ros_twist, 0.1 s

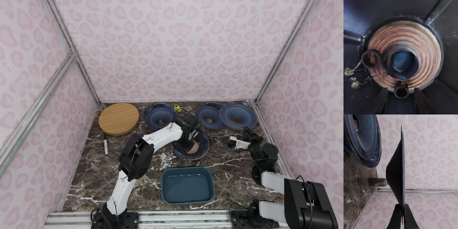R 365 -325 194, 100 7 -5, 5 0 100, 2. L 338 -17 65, 13 -13 -98, -69 -73 0, 38. Camera -118 65 906, 64 -1 -77, -2 -100 0

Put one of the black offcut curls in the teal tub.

right_twist: {linear: {x: 0.000, y: 0.000, z: 0.000}, angular: {x: 0.00, y: 0.00, z: 0.00}}
right_gripper: {position: 0.002}
left_twist: {linear: {x: 0.003, y: 0.002, z: 0.003}, angular: {x: 0.00, y: 0.00, z: 0.00}}
left_gripper: {position: 0.036}
